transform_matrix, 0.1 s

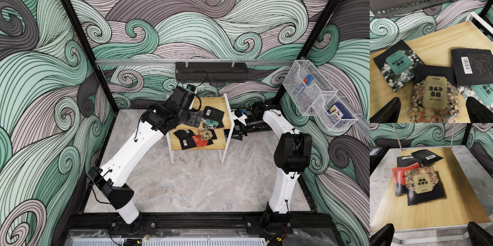R 411 -153 198, 3 91 -41, 100 -4 -3, 93. L 354 52 377, 71 -31 -63, -40 -92 0, 86. Camera -131 74 890, 64 0 -76, 0 -100 0
right matrix: 0.039 0.999 0.025 0.411 0.407 -0.039 0.913 -0.153 0.913 -0.025 -0.408 0.198; gripper: 0.093
left matrix: 0.580 -0.401 0.710 0.354 -0.256 -0.916 -0.308 0.052 0.774 -0.003 -0.634 0.377; gripper: 0.086

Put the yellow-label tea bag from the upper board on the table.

right matrix: 0.047 0.999 0.025 0.405 0.405 -0.042 0.913 -0.144 0.913 -0.033 -0.406 0.190
left matrix: 0.577 -0.401 0.712 0.355 -0.243 -0.916 -0.319 0.049 0.780 0.012 -0.626 0.356; gripper: 0.085
